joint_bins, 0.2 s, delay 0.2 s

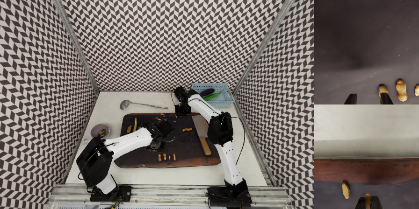R joints 26 138 126 -67 4 24, 466 -91 64, 18 0 -98, 3 -100 0, 8. L joints -50 92 65 -55 -7 -42, 217 81 91, 17 -3 -98, -14 -99 0, 27. Camera -101 74 865, 63 0 -77, 1 -100 1

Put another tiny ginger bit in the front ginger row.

136 106 96 136 130 135 0 139 131 133 128 135 156 74
